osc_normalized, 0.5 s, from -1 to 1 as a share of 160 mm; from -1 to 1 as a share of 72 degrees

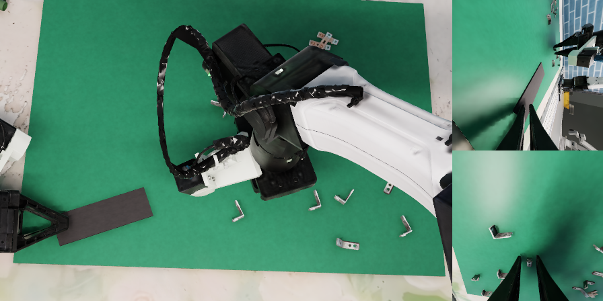R 256 -122 21, -1 -1 -100, 96 28 -1, 23. L 196 132 19, 8 -85 -52, -19 -52 83, 6. Camera 1 -3 854, 32 -8 -94, -4 -100 7

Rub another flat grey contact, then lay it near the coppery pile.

[-0.003, 0.001, 0.107, 0.001, 0.002, -0.006, 1.00, 0.001, 0.004, -0.004, 0.004, 0.001, 0.000, 0.84]
